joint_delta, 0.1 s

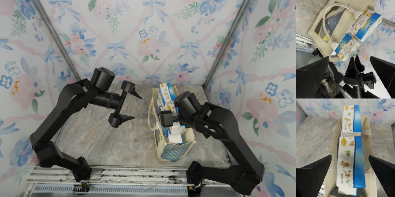R joints 50 67 102 -87 22 30, 194 -176 379, 66 20 -72, 23 -97 -6, 78. L joints -46 87 118 -73 23 -105, 194 4 413, 19 -77 -61, 67 -35 65, 86. Camera -126 -51 867, 63 1 -77, 3 -100 1

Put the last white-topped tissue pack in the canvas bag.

R513491537496500498508 L500500500500500500499
